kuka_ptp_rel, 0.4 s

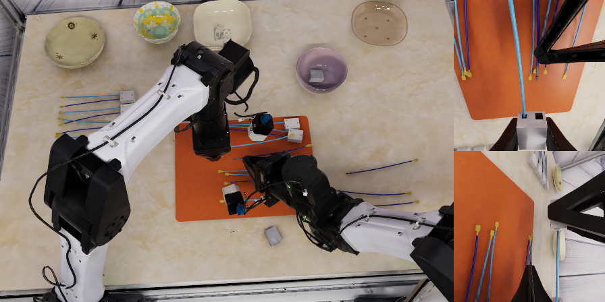R joints 46 96 30 37 -1 -72, 292 -2 76, 63 64 -45, 51 10 85, 1. L joints -35 123 108 -83 5 49, 306 69 104, -14 -1 -99, -98 -11 14, 24. Camera 6 12 853, 37 4 -93, 1 -100 -4

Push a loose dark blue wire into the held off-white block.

R: PTP_REL {A1 0.10, A2 -0.13, A3 0.15, A4 -0.46, A5 0.13, A6 0.00}
R: GRIP(0.0)
L: GRIP(0.0)
